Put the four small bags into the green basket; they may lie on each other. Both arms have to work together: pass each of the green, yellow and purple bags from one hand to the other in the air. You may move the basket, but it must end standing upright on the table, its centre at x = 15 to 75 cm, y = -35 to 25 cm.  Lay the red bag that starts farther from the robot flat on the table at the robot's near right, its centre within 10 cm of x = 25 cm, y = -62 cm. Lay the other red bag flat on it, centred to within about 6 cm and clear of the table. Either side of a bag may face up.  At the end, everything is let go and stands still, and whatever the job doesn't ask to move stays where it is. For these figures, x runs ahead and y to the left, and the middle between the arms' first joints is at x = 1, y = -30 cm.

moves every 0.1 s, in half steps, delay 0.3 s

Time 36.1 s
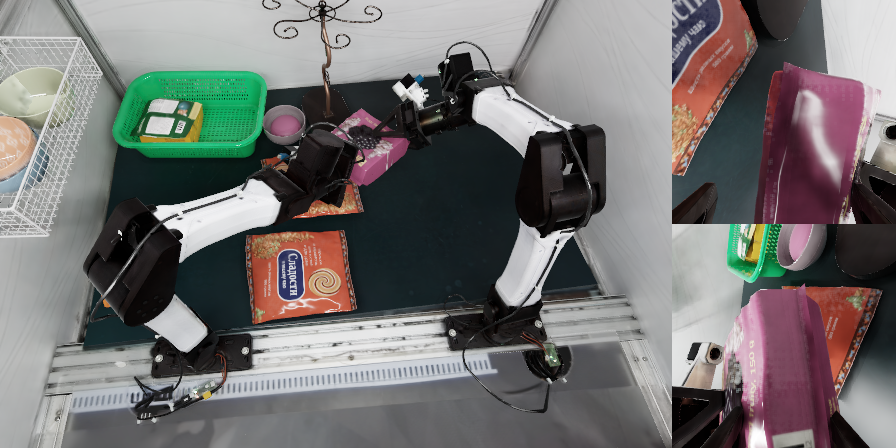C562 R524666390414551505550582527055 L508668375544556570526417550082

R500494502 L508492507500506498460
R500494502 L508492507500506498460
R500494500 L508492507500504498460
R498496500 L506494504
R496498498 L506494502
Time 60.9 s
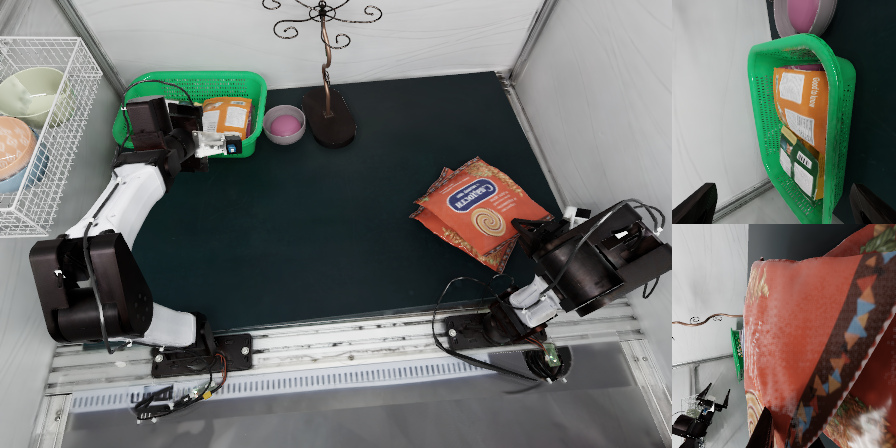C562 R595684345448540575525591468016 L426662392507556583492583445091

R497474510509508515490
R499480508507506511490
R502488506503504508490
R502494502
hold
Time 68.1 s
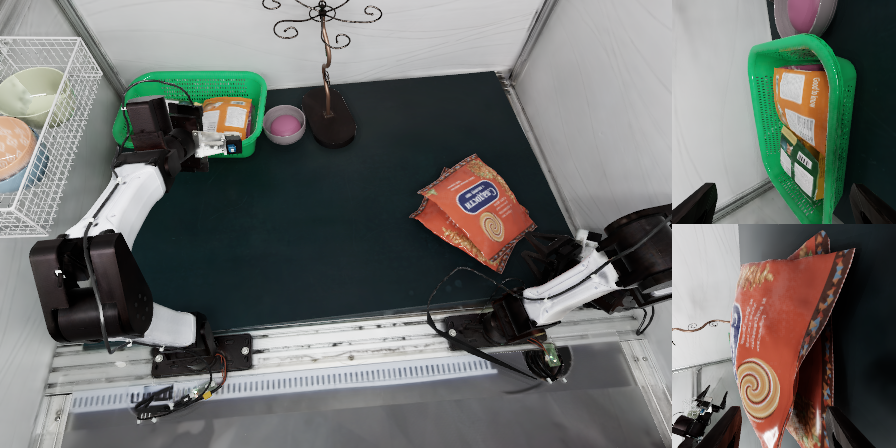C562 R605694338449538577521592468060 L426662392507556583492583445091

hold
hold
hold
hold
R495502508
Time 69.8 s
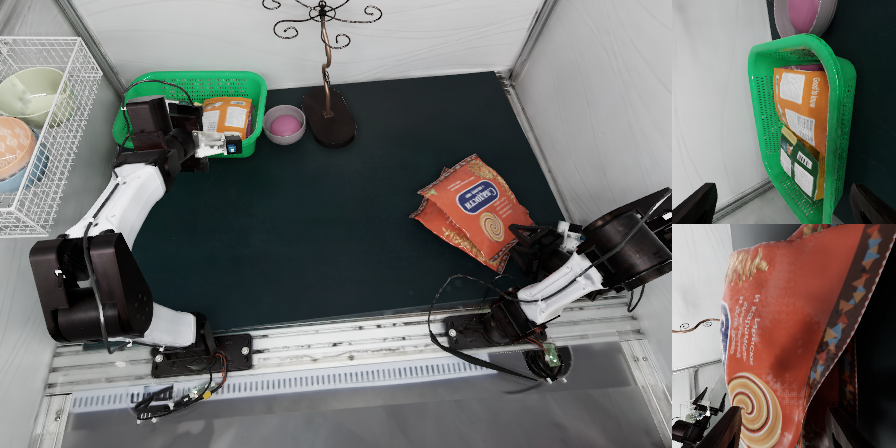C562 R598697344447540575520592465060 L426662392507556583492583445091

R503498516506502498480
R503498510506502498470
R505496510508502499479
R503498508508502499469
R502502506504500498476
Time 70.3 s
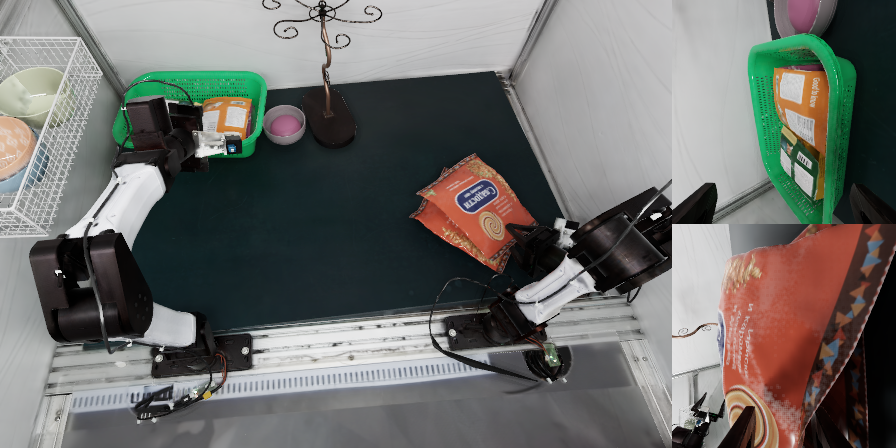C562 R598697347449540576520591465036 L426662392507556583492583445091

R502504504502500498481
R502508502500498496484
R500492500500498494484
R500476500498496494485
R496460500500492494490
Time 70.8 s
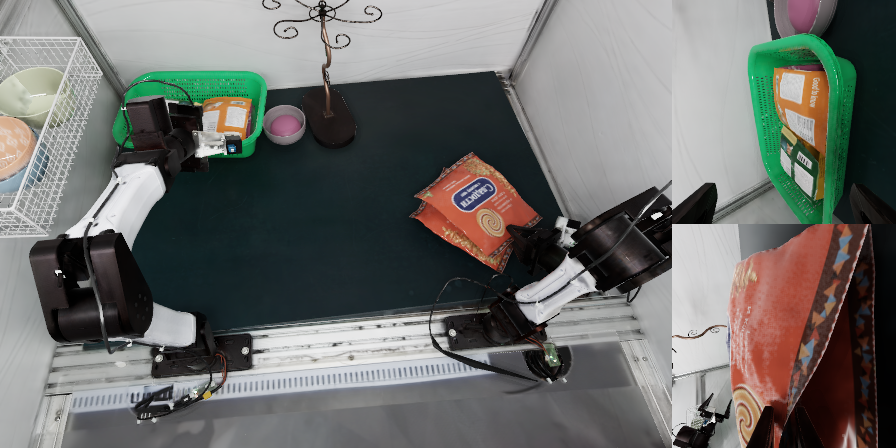C562 R598696348449536578517593468016 L426662392507556583492583445091

R494448500500490494490
R486450497502484496487
R478450496506480500487
R468456498508476507487
R462460497509472511490
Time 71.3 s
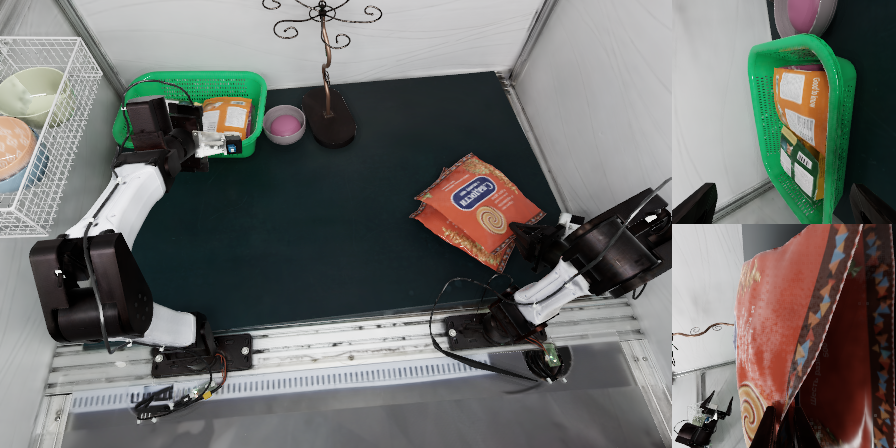C562 R598692348448538576520593468013 L426662392507556583492583445091

R462468499511474513490
R466468500513476513490
R478468504513488511490
R487466507511496509490
R495464510509502509490
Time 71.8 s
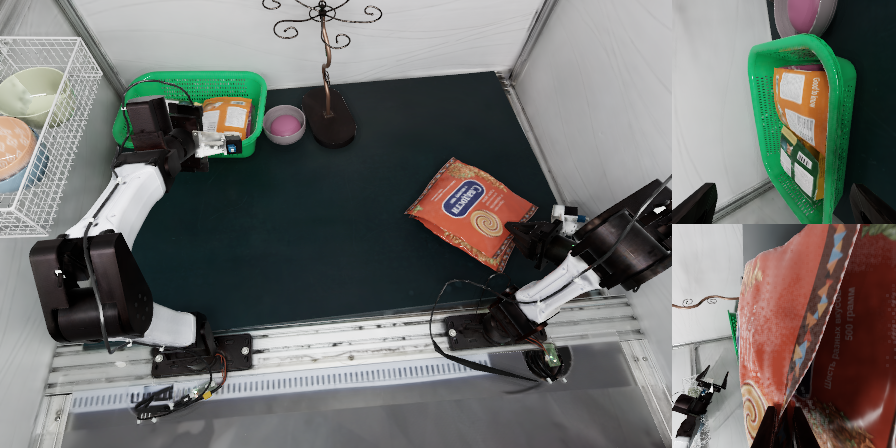C562 R594690346435538566525592472012 L426662392507556583492583445091

R497464512509506511490
R497464512507506511490
R499466512507506511490
R499468512507506511490
R499470512507508511490
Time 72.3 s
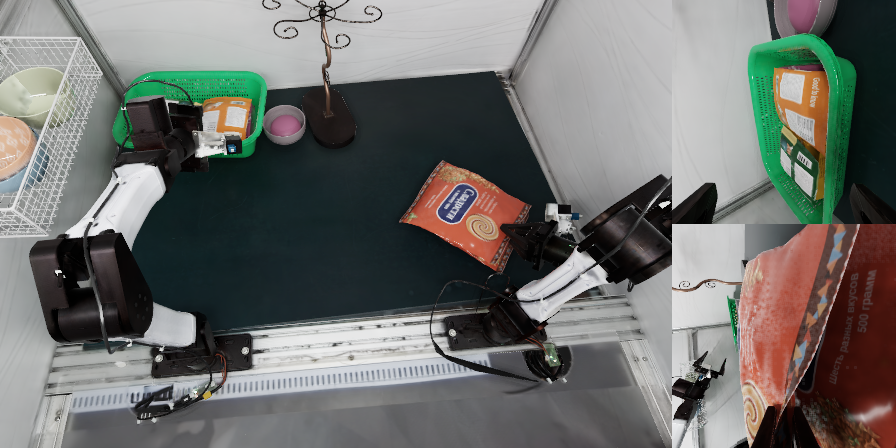C562 R592690345431537562527593475012 L426662392507556583492583445091

R499476512507508509490
R501482510506506506490
R501490508504504504490
R504496504
hold
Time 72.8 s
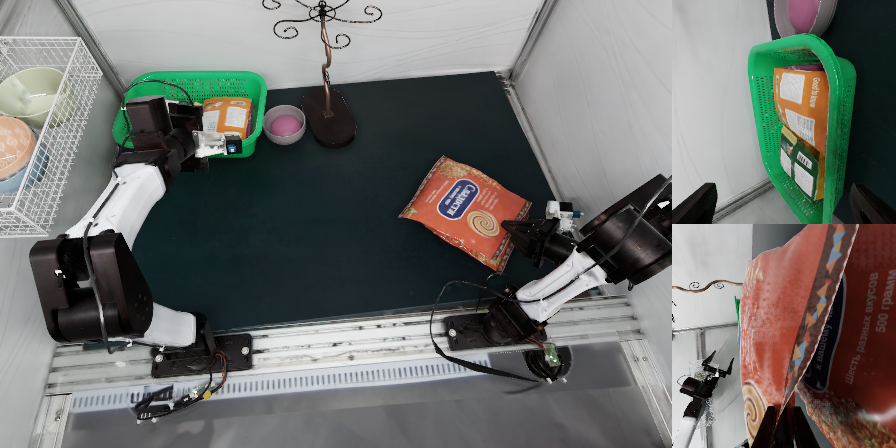C562 R591687346430533563524594477012 L426662392507556583492583445091

hold
hold
hold
hold
hold
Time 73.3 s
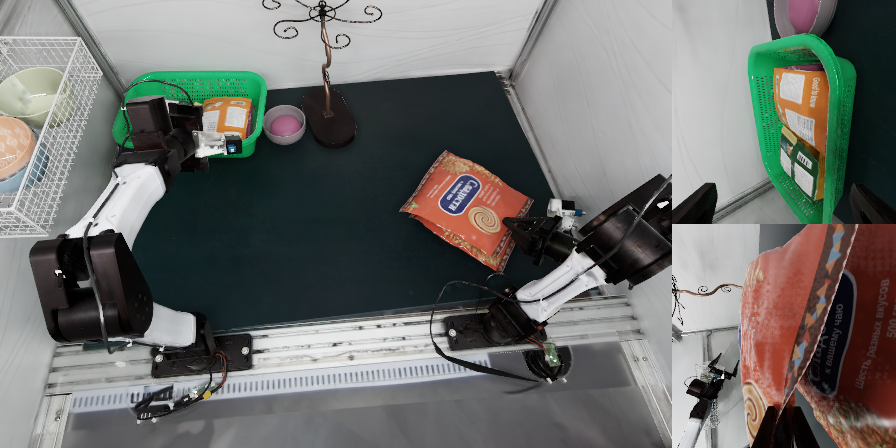C562 R591685347431531565522595478012 L426662392507556583492583445091

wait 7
R504518502
R508532505
R510544505
R508548505
R506544502502500494490
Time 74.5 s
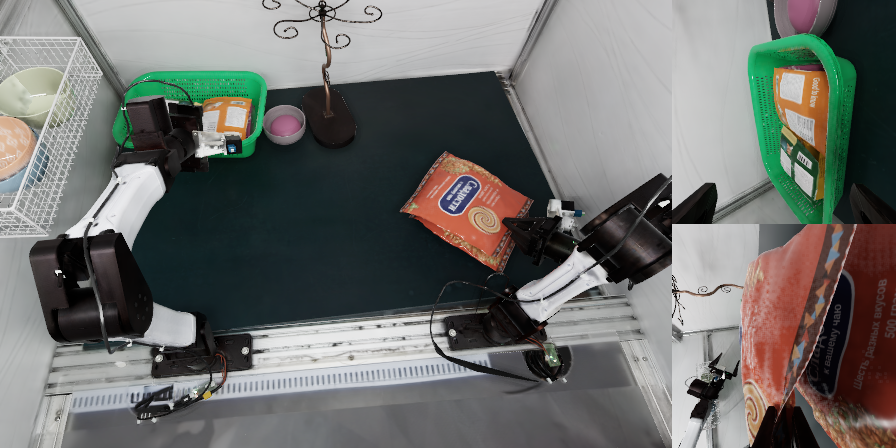C562 R592686347430531565521595477012 L426662392507556583492583445091

R502538500
R496526498
R498522496500500494490
R498518496501498492527
R498514496501498492527
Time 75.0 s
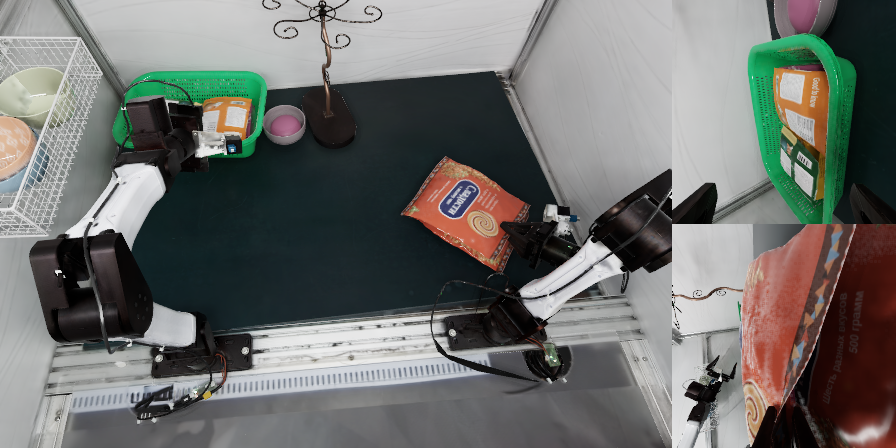C562 R593693348430530565519595477012 L426662392507556583492583445091

R496510498501498492520
R492510495497496492500
R501510486497494492500
R508510478497494490500
R516510469497494490500
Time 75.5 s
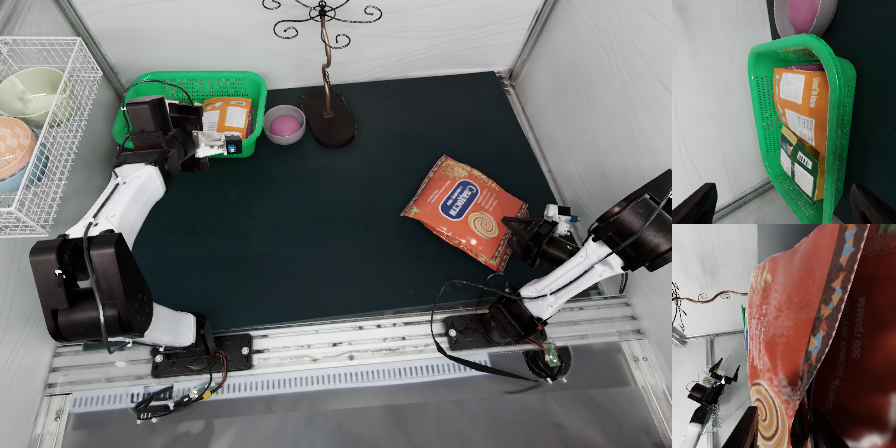C562 R593692349431528567518596479037 L426662392507556583492583445091

R523514460495492492500
R524516450493490491500
R520516441491486491500
R506484450489494489500
R491454459487502489500
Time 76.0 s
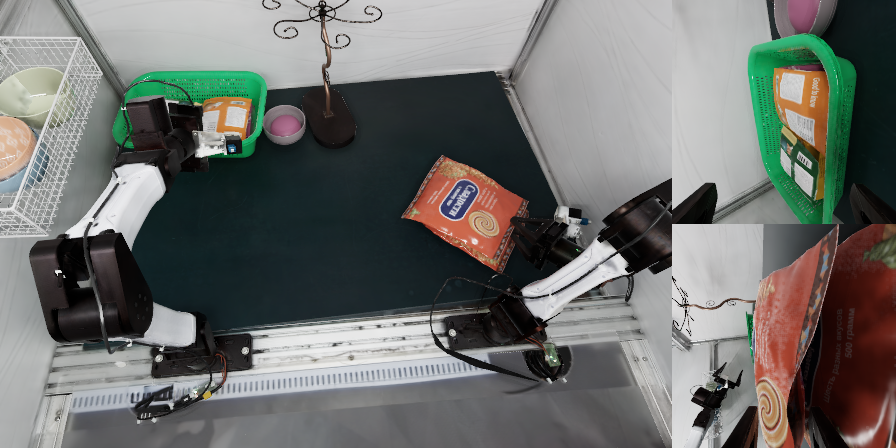C562 R598690347435526571517597480037 L426662392507556583492583445091

R474424476487504489522
R465410487484508493522
R462430493482508503540
R466452498481506509534
R476484496481502509519
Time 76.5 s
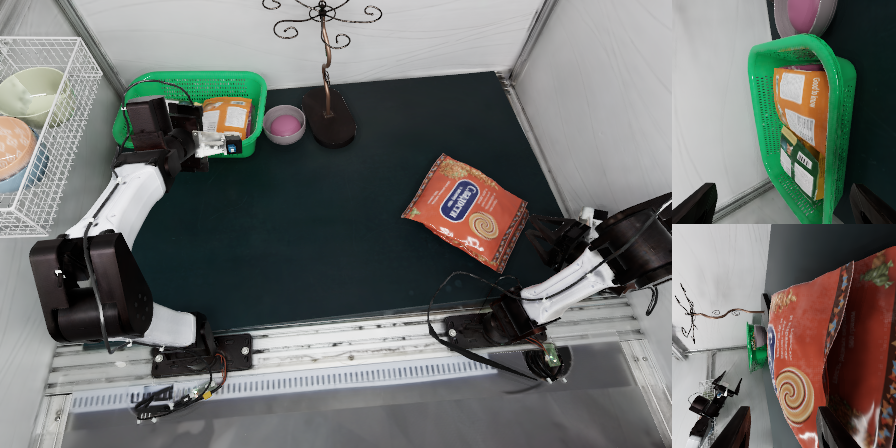C562 R603680344443530577522595480053 L426662392507556583492583445091

R486504493484498505500
R495514492486496499500
R497518492488494495500
R497520492490494493500
R497520492491492491500
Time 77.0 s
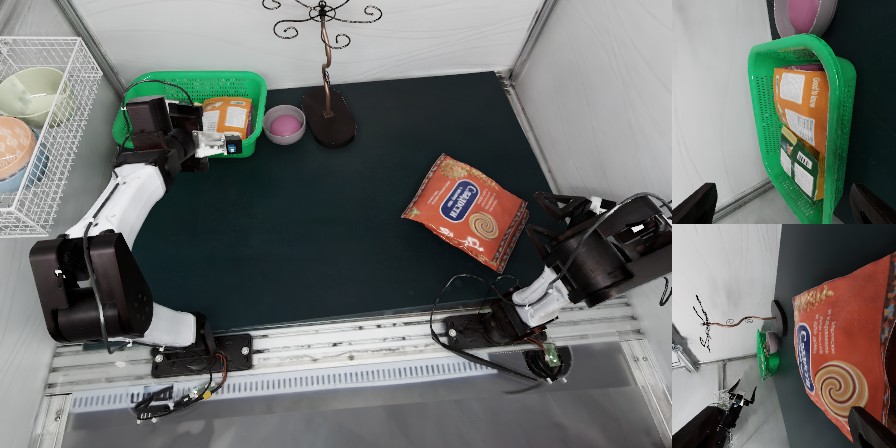C562 R599669344447530579516595475091 L426662392507556583492583445091

R497520492493492489500
R497520492493492489500
R498516494495494492500
R498510496496496494500
R498506496
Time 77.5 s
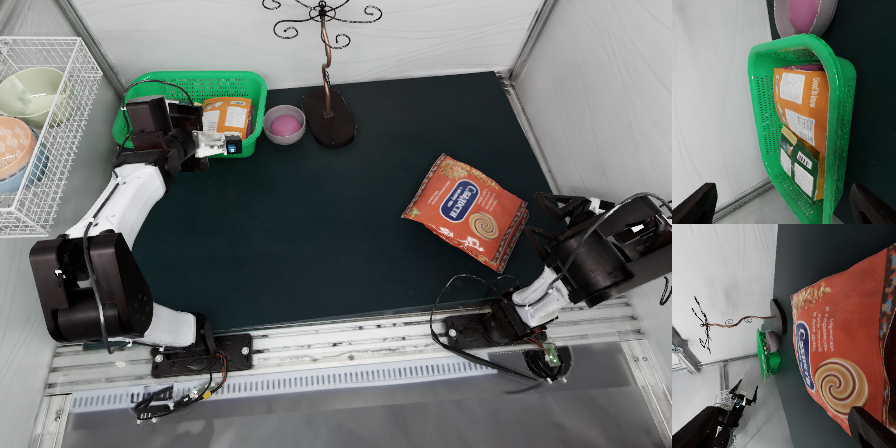C562 R599670344446531578515595473091 L426662392507556583492583445091

hold
hold
hold
hold
hold
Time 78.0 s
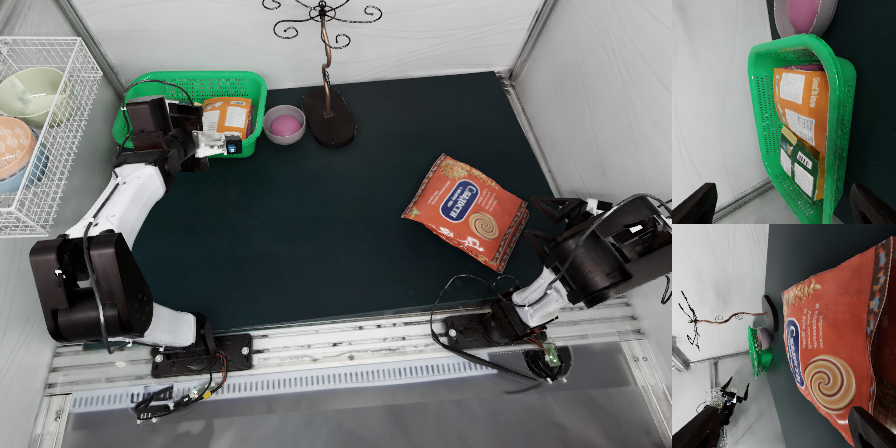C562 R599672343445535576520594471091 L426662392507556583492583445091

hold
hold
hold
hold
hold
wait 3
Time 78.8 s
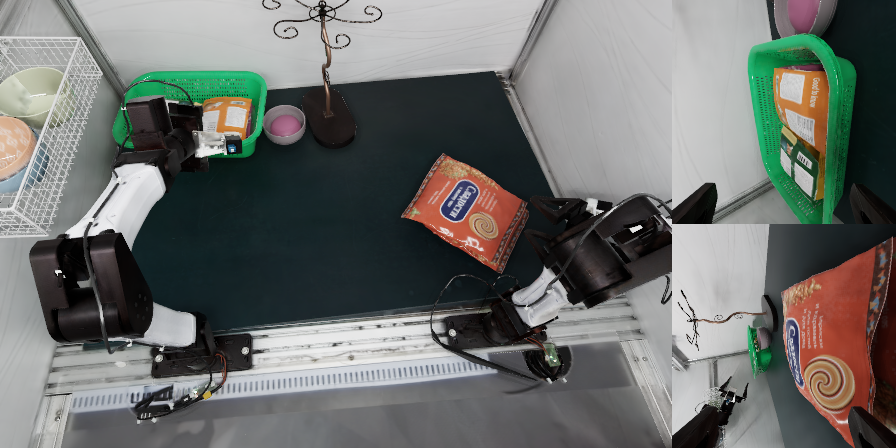C562 R599672343445535576520594471091 L426662392507556583492583445091

hold
hold
hold
hold
hold
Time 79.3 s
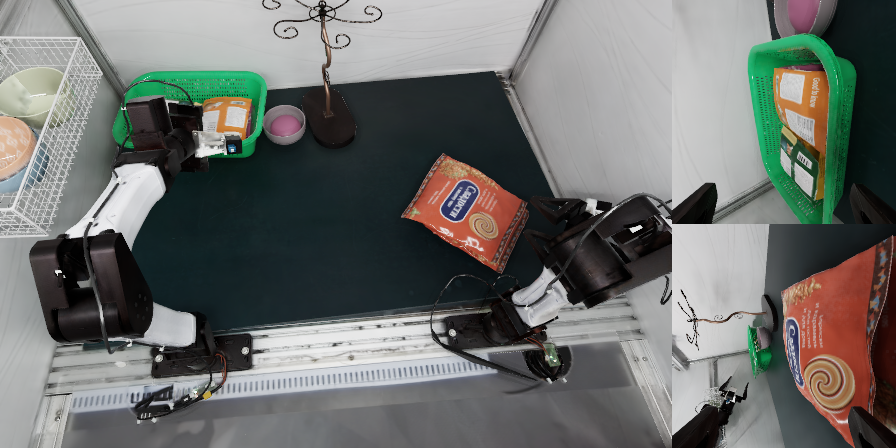C562 R598672343445535576520594471091 L426662392507556583492583445091

done
